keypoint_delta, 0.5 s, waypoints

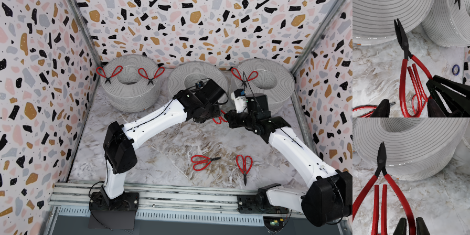R 223 745 468, -38 70 60, 92 24 30, 10. L 146 706 461, 42 80 43, 88 -48 5, 42. Camera 931, 0 85 52, 100 0 0

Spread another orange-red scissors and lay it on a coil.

R500500500509502503491498497 L508522505498503502488504499
